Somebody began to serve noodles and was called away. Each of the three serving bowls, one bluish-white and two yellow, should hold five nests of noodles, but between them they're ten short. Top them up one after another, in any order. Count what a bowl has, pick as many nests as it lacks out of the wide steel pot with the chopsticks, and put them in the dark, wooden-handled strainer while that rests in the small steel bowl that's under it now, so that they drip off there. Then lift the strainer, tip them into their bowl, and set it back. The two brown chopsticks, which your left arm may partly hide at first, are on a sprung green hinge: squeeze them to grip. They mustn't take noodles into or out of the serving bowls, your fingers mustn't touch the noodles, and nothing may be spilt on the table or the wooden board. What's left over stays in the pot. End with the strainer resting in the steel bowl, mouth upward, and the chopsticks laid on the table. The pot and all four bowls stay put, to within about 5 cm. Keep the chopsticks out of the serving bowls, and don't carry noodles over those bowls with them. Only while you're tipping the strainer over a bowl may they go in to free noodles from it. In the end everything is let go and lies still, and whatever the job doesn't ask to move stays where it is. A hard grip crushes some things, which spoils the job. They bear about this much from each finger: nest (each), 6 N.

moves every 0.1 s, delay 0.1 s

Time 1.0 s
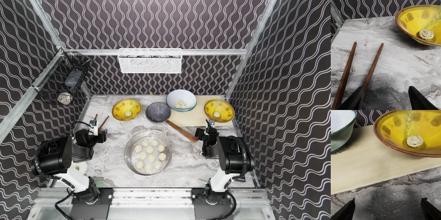C551 R567712377516549586597507478094 L393709376507545589600503491069

L470500501500507503500
L475500501500506503500
L484500501500508502500
L488501501499508502500
L486502501499506501500
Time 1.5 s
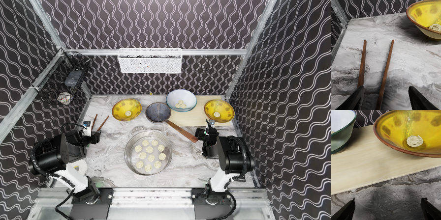C551 R567712377516549586597507478094 L382710376508546589599506488069

L488501501500505501500
L491501501500505501500
L493500501500505501500
L493498503500505501500
L493498503500504501500
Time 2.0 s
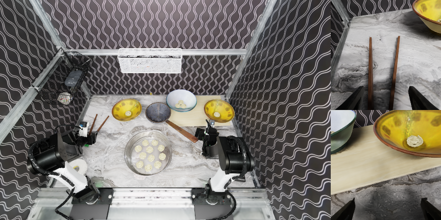C551 R567712377516549586597507478094 L377711375510547588599507485069

L493500502500504500500
L494501502500503500500
L496500502500503500500
L499498503501503500500
L499497503501503500500
